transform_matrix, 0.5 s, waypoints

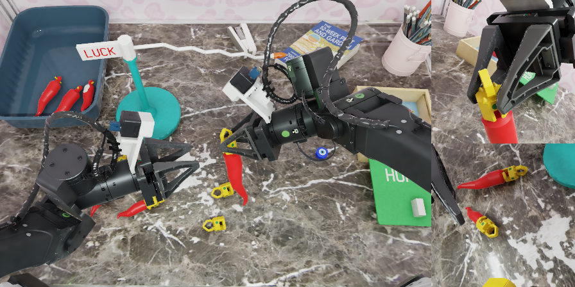R 283 -19 171, 0 84 -54, 83 -30 -47, 27. L 244 55 183, 37 -93 -5, -84 -36 41, 48. Camera -2 3 716, 46 1 -89, 1 -100 0
right matrix: 0.552 0.834 0.001 0.283 0.447 -0.296 0.844 -0.019 0.704 -0.465 -0.536 0.171; gripper: 0.027
left matrix: 0.398 -0.838 0.372 0.244 0.115 -0.357 -0.927 0.055 0.910 0.412 -0.046 0.183; gripper: 0.048

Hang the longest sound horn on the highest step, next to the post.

right matrix: 0.413 0.910 0.013 0.287 0.354 -0.174 0.919 -0.004 0.839 -0.375 -0.394 0.211; gripper: 0.000
left matrix: 0.400 -0.829 0.391 0.243 0.129 -0.372 -0.919 0.056 0.907 0.418 -0.042 0.178
